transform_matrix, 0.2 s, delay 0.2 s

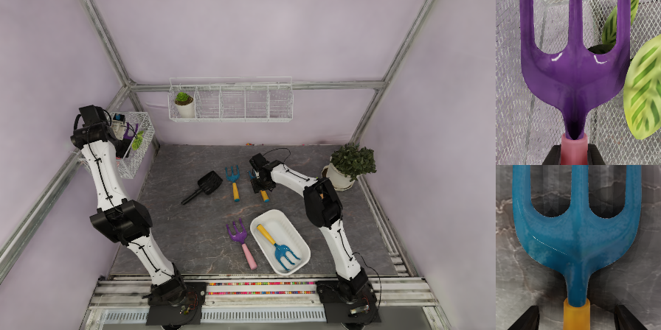R 449 -20 16, 31 8 -95, 30 -95 1, 58. L 426 533 316, 54 33 -78, 7 -94 -35, 20. Camera -112 50 868, 64 0 -77, -1 -100 0
right matrix: 0.902 0.305 0.307 0.449 0.293 -0.952 0.085 -0.020 0.318 0.013 -0.948 0.016; gripper: 0.058
left matrix: 0.841 0.073 0.536 0.426 -0.128 -0.936 0.329 0.533 0.526 -0.345 -0.777 0.316; gripper: 0.020

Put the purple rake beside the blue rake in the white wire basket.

right matrix: 0.901 0.305 0.307 0.449 0.290 -0.952 0.093 -0.020 0.321 0.005 -0.947 0.016; gripper: 0.016
left matrix: 0.845 0.074 0.530 0.426 -0.119 -0.940 0.320 0.533 0.521 -0.333 -0.785 0.311; gripper: 0.037
